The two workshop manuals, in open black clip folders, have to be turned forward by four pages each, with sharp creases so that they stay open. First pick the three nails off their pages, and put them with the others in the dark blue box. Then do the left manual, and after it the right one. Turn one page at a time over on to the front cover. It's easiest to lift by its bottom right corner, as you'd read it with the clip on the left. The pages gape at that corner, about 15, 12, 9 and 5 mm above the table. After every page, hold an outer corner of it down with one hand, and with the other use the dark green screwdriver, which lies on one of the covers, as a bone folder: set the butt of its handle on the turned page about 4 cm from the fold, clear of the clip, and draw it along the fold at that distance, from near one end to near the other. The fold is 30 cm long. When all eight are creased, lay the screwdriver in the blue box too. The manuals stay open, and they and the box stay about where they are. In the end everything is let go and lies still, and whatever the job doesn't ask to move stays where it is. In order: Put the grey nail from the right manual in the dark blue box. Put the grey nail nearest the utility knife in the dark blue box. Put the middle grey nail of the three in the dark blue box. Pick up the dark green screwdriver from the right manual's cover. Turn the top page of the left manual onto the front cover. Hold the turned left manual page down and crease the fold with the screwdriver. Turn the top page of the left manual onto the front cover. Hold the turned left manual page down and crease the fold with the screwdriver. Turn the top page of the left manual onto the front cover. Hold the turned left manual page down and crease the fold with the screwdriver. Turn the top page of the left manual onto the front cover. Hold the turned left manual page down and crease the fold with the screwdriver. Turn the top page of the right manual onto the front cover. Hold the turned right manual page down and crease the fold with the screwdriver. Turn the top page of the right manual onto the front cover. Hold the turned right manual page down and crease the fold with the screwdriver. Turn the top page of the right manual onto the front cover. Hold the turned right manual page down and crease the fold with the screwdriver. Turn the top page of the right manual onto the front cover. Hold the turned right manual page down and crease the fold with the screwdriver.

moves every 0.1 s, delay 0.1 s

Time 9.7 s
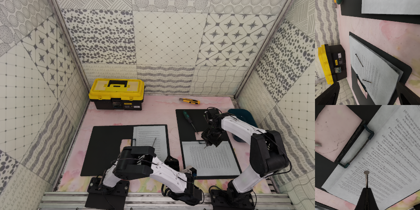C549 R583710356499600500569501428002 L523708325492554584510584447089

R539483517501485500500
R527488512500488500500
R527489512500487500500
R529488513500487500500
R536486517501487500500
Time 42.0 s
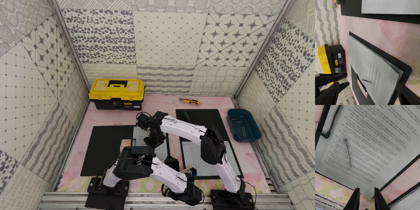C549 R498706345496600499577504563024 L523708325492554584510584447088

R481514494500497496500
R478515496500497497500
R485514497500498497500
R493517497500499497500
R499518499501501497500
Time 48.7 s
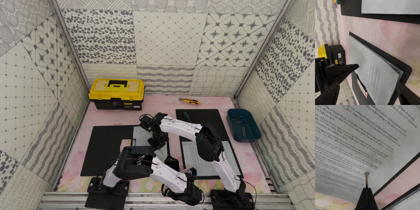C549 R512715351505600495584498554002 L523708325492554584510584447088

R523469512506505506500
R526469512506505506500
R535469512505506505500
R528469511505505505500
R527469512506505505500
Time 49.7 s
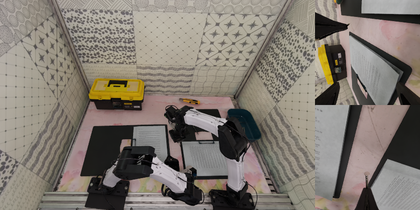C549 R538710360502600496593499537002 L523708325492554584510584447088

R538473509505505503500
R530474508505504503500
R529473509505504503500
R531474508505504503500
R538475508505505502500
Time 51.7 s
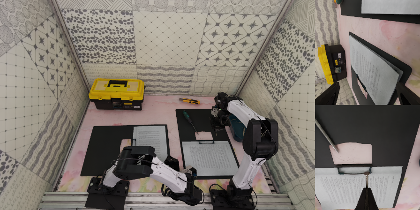C549 R595702375500600500600500502002 L523708325492554584510584447088

R534477510503504501500
R528480507502504501500
R527480507502504501500
R528480507502504501500
R534478510503505501500
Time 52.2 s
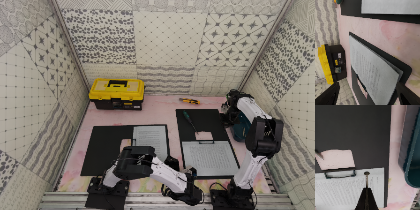C549 R609700379501600500600499494002 L523708325492554584510584447088

R527480507503504500500
R526480506502504500500
R527480507502503501500
R534479510502505501500
R528480506502504501500
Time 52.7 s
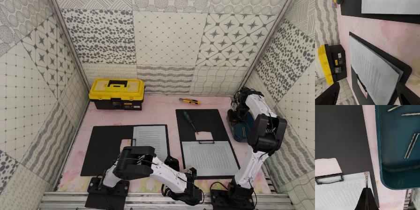C549 R624699384501600501599499485002 L523708325492554584510584447088

R526484504502505501500
R525487505502505501500
R524488507502506501500
R522501506502504500500
R514512504
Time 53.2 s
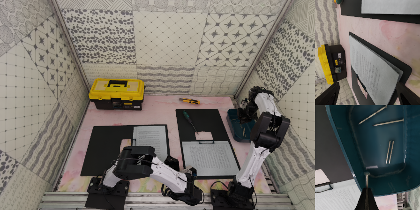C549 R637701387501600501597499475002 L523708325492554584510584447088

R505522503
R500528504503499500500
R500526505504499500500
R501511508505499499500
R501505509506499499500
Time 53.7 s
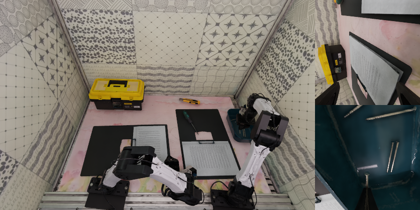C549 R638715385500600498597500476002 L523708325492554584510584447088

R500503509506500499500
R499504506504500500500
R499503505504500500500
R499501505504500500500
R498500503503500500500
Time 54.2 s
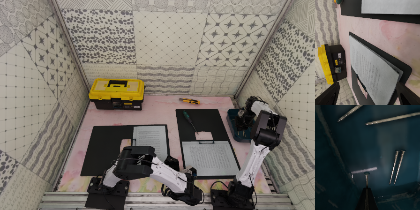C549 R638720386501600500597499476002 L523708325492554584510584447088

R498498504503500500500
R498498504
R498499503
R498496503
R498493503
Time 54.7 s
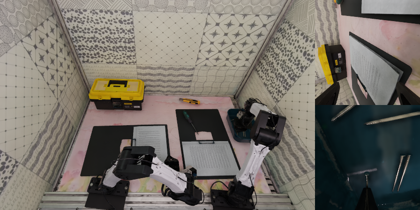C549 R639724386501600500597499476002 L523708325492554584510584447088

R498490503
R498490502
R498490502
R497490502
R498490502
R498490502
R499490502
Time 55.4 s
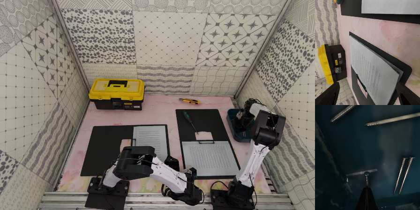C549 R638724387500600501597500476002 L523708325492554584510584447088

R499491502
R500491502
R500494501
R499498501
hold
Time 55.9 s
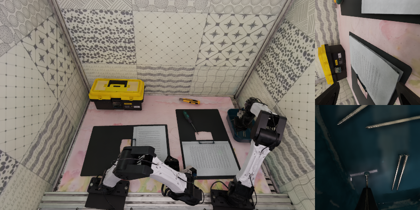C549 R638722387501600503597500476002 L523708325492554584510584447088

hold
hold
hold
R501501501500500500523
R501501501500500500523
R501501501500500500515
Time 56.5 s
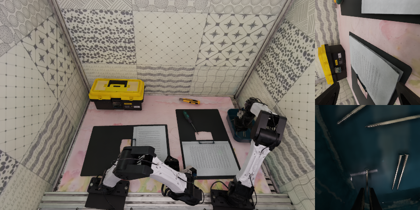C549 R638722387501600503597500476024 L523708325492554584510584447088

hold
hold
hold
R500478500
R500453500
R499433500
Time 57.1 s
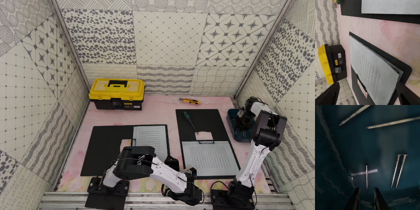C549 R639717388501600503597500476024 L523708325492554584510584447088

R497424496
R483438494502497501500
R470456495505495502500
R457482498507492503506
R451497506510491504507
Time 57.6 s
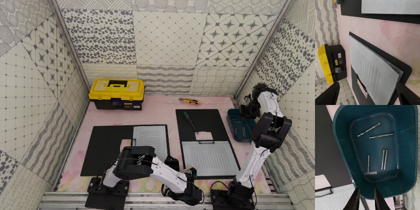C549 R634693391502599511598501480027 L523708325492554584510584447088

R455506512513492503500
R460507520517493502500
R462504525520493501500
R463500527521493501500
R462499529522493501508
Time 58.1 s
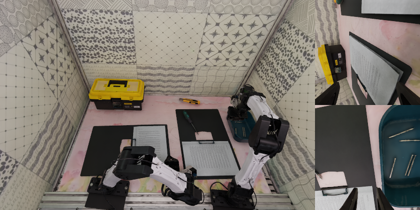C549 R616697393496597524600506493031 L523708325492554584510584447088

R461499529522492502508
R462499528521493502500
R461498529522493502500
R459497529523493502500
R460496528522493502500
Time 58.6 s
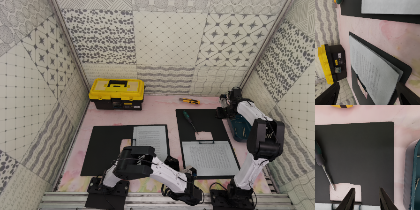C549 R600700400490590542600508506038 L523708325492554584510584447088

R460494529523493502508
R460493530524493502508
R461493527523493502500
R460492528524493503500
R460491529524493503500
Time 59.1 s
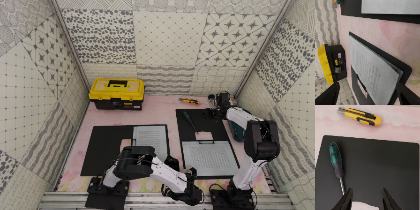C549 R583703406483580557598507520046 L523708325492554584510584447088

R461492528523493503500
R460495527523493503508
R459502527522493503508
R461506524520493502500
R466513522518494502500
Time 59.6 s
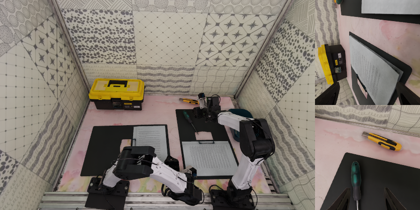C549 R567702414473565571594504533053 L523708325492554584510584447088

R474514519517496501500
R482514516515497501500
R490515511511499501500
R495513509509500500500
R498513506507500500500
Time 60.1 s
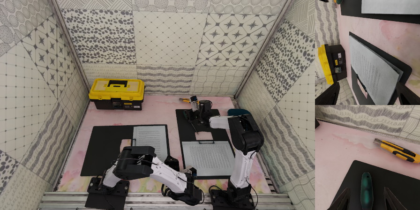C549 R559709418468556576593502538053 L523708325492554584510584447088

R499514504506500500500
R500515502505500499500
R500514501504500499500
R500513501504501499500
R500513501504501499500
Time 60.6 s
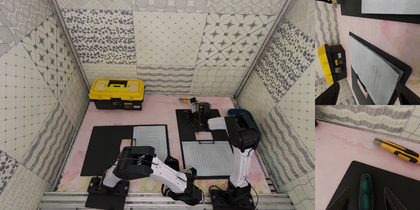C549 R559712419467554577593502538053 L523708325492554584510584447088

R500514500503501499500
R500512500
R501509499
R501507499503501499500
R501507499
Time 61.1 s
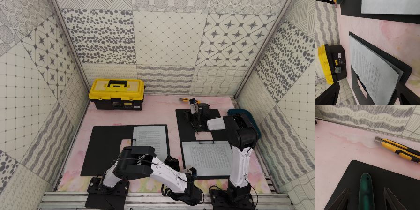C549 R559714419467554578592502538053 L523708325492554584510584447088

R501507499
R501507499
R501507499
R501503500
hold
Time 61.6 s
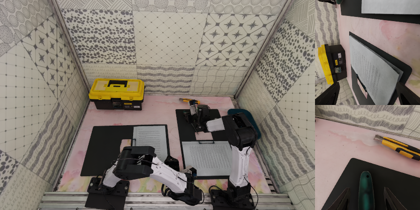C549 R559717418468554578593500537053 L523708325492554584510584447088

R500498502
hold
hold
hold
hold
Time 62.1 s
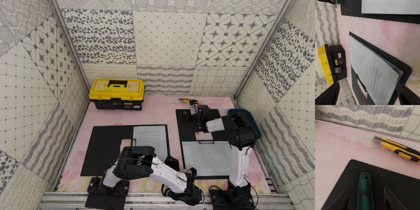C549 R559716419468552579593500537053 L523708325492554584510584447088

R498508500499498500500
R497513501499496500500
R496515501499495500500
R496512502500496501500
R496505504502497502500
R497500505503498502500
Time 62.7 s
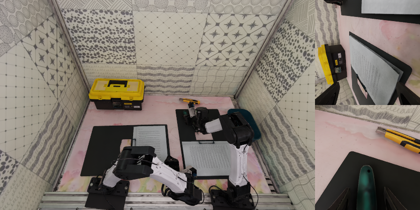C549 R558723418468555577592499539053 L523708325492554584510584447088

R498500505503498502500
R498501504502498502500
R498503503
R498502503
R498499503501499502460
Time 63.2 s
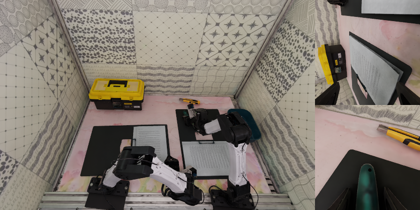C549 R558725419467554578592499540053 L523708325492554584510584447088

R499499502501499501460
R499499502500499501465
R500499502500499501475
R500499502500499501475
R499499502500499501475
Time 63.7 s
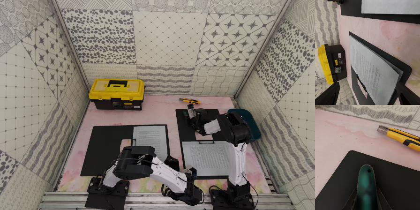C549 R558725419467553578592499540026 L523708325492554584510584447088

R498499501
R498499501
R498499501
hold
hold
hold
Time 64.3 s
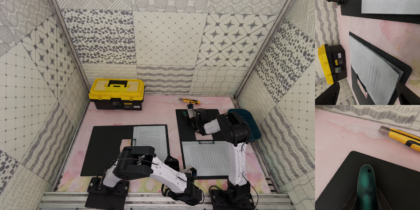C549 R557725419465553577591500541026 L523708325492554584510584447088

hold
R501479500
R501459500
R498447497501499499490
R495435497504498498490
R493444498507493492490
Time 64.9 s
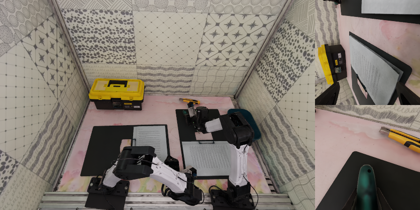C549 R557717418465555576591500542026 L523708325492554584510584447088

R494461496508489486490
R493477492507485482490
R492483489507483479490
R491479490509482479490
R489472492511481479490
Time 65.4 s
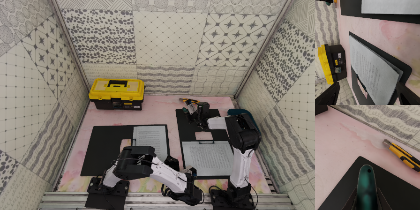C549 R556713415464560572581481556026 L523708325492554584510584447088

R488469494513481480490
R488469493513481479490
R488472492512481479490
R489473491512481479490
R490474492512481479490
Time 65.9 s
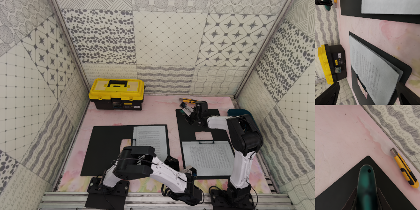C549 R552710412462563568557458571026 L523708325492554584510584447088

R491474492512481479490
R491474492512481479490
R491474492512482479490
R491474491512482479490
R492474491512482478490
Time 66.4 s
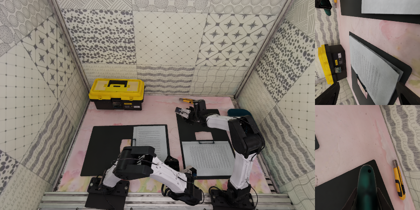C549 R548707408461566564526442577026 L523708325492554584510584447088

R493475492512483478490
R494475492512483478490
R495476492512483478490
R495476491511483478490
R495476491511483478490
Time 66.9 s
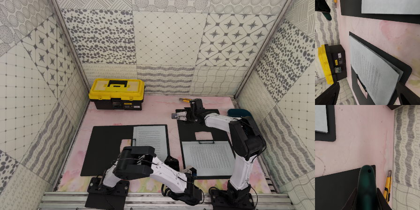C549 R544705404463571561491433573026 L523708325492554584510584447088

R495476491511483478490
R496476491512483478490
R496476491512483478490
R499478494510489484490
R499478495509490485490
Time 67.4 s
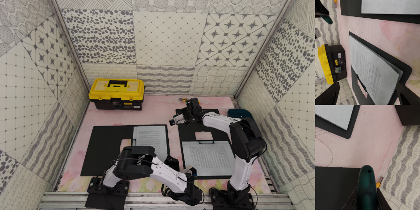C549 R541703401467574559459433562026 L523708325492554584510584447088

R500478495509491485490
R499477495509490486490
R499477494509490486490
R499477494509490486490
R499476495509490485490
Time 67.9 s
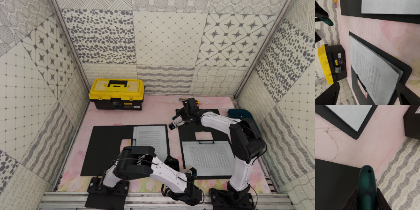C549 R539702398470576558441438551026 L523708325492554584510584447088

R500477497508493489490
R503478499507496493490
R505481499505499496490
R505481500505501498490
R504481500505501499490
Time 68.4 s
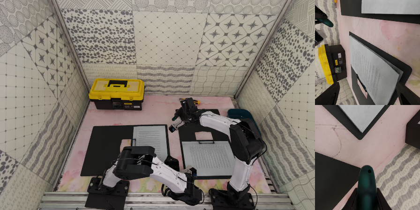C549 R538701398472577558432442545026 L523708325492554584510584447088

R504480501505502499490
R503483500504501500490
R502490500
hold
R500503499
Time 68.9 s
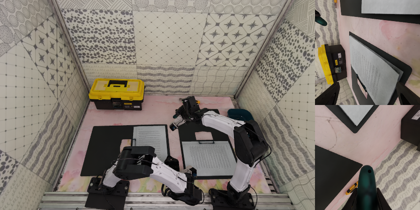C549 R539696398473574562432440543026 L523708325492554584510584447088

R500503499
R499503500
R499502500
R499502500
R499502500
R500502500
R500502500
R500502500
R500502500
R500502500
R500502500
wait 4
L501507501
L501513502
L501517502
L500516502
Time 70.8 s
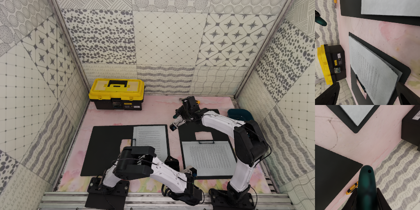C549 R539696398473574562432440543026 L523709325493554584511584446088

L500515503
L500513503
L500514503
L499514503
L499513505
